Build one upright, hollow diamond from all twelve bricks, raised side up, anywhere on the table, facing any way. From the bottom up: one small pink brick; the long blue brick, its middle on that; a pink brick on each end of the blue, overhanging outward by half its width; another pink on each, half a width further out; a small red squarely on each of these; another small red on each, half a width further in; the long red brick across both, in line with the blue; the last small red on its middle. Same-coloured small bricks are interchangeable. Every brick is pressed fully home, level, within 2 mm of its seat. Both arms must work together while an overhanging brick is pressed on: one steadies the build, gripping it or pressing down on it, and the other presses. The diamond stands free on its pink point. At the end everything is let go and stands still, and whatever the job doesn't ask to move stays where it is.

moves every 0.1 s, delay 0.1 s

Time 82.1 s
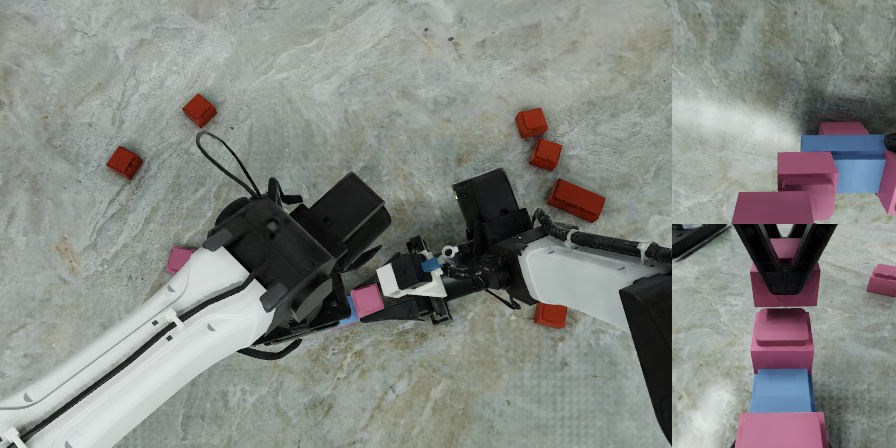C573 R504676278407524472471497596031 L487664278501600499597499523031

hold
hold
hold
hold
hold
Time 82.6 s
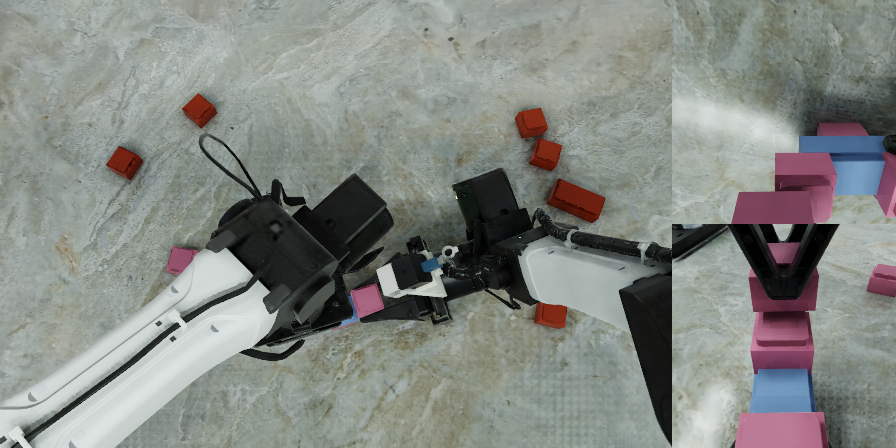C573 R504676278407524472471497596031 L488665278501600499597499524031

hold
L500503500
L500506499
L501508499
L501506500
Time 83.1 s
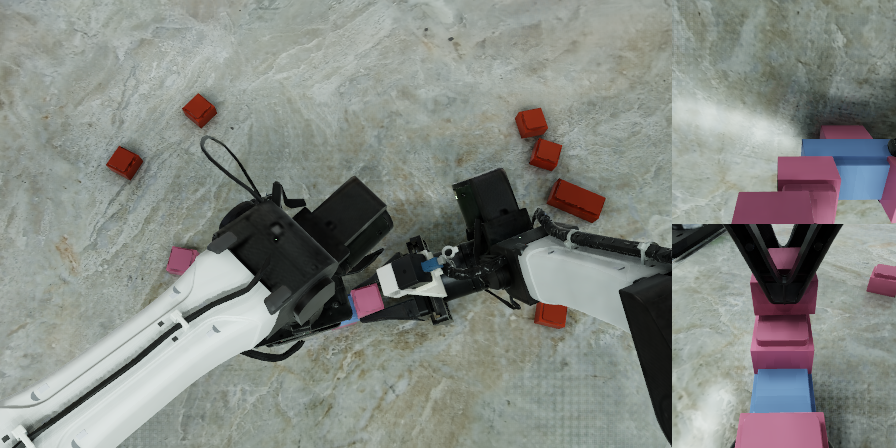C573 R504676278407524472471497596031 L487666278501600499597500524031

L502502501
L502501501
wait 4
L500497500
L500494500
L500494500
L501494501
L501494501
L501494501
L501494501
L501494501
L501494501
L500495500
L500496500
L499497499
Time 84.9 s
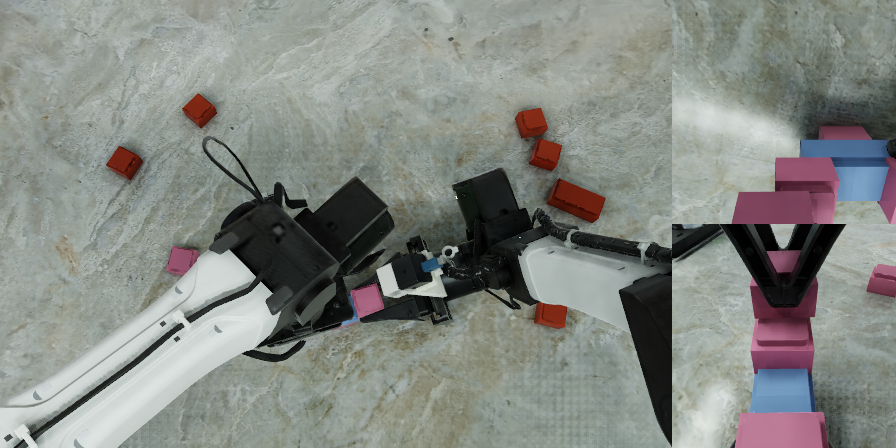C573 R504676278407524472471497596031 L488666278501600500597499524031

L500497500
hold
hold
hold
hold
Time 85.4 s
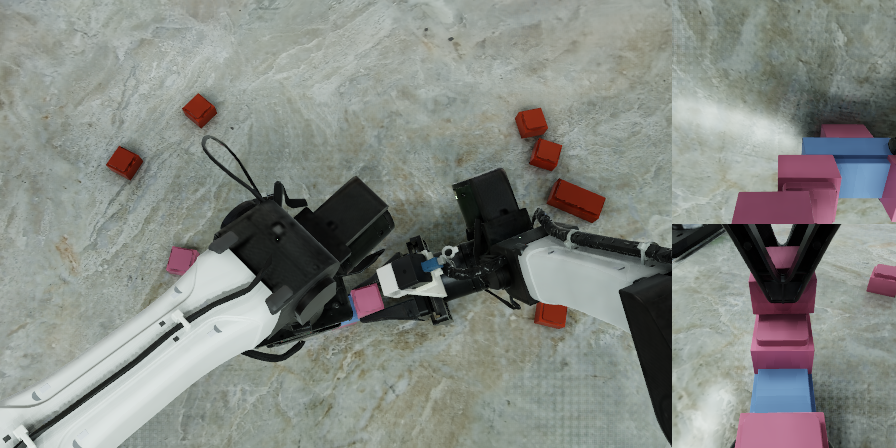C573 R504676278407524472471497596031 L488665278500600499597500524031

L501500500
L502502500
L502502500
L502502500
L501502500
L501502500
L501502500
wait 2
L499502499
L499502499
L499502499
